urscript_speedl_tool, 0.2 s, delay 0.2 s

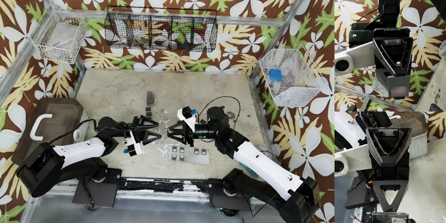R 26 652 306, -97 22 7, 14 29 95, 28. L -30 653 313, 98 -17 -9, 14 95 -28, 64. Camera 926, 1 85 52, 100 -2 0

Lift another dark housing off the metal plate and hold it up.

speedl(in_tool([-0.005, 0.002, 0.000, -0.01, -0.02, 0.00]), a=5) # right
rq_move(213) # right
speedl(in_tool([0.000, 0.000, 0.000, 0.00, 0.00, 0.00]), a=5) # left
rq_move(73) # left
